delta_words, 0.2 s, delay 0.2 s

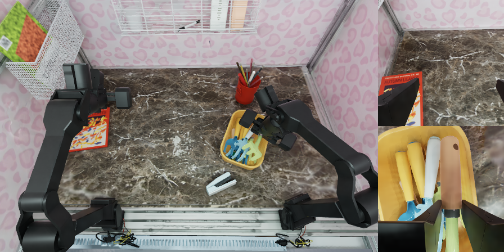R 249 698 381, 3 96 28, 83 13 -53, 18. L -277 541 451, 0 65 76, 100 2 -1, 85. Camera 813, -2 86 52, 100 2 0

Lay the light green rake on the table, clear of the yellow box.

R left 26 up 1 away 10 ccw 4 close 18 L right 0
